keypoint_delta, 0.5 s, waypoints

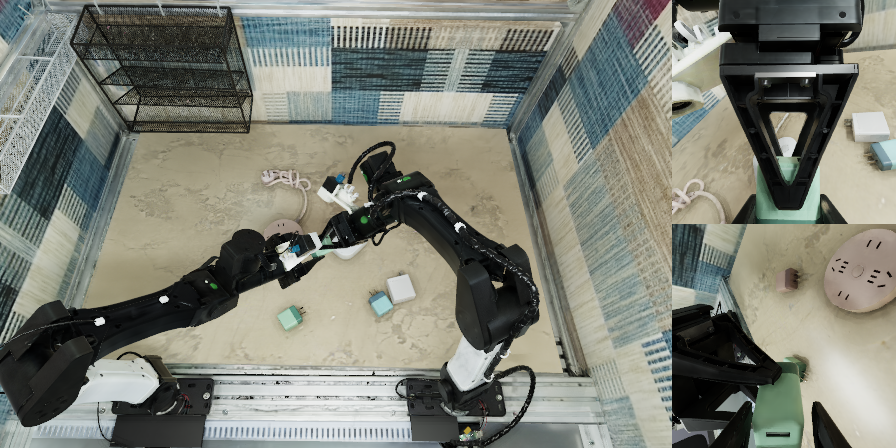R -16 766 375, -77 61 -17, 47 73 49, 38. L -42 769 363, 75 40 52, 43 30 -85, 39. Camera 938, 1 88 48, 100 -1 0

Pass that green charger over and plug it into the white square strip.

R499500500519527519483471482 L499500501510507479493494516
